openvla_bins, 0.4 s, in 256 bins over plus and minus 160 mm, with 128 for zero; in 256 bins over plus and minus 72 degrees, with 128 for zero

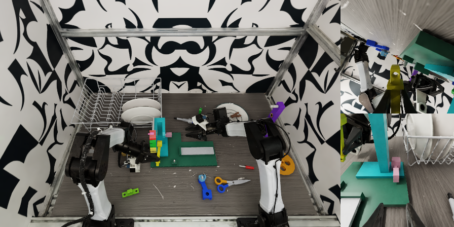R 90 95 985, -97 17 18, -2 -78 63, 31. L -60 201 875, 88 40 26, -7 -44 90, 12. Camera 887, 1 -63 -78

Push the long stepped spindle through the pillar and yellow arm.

128 128 128 128 128 128 89 129 129 127 128 128 128 0
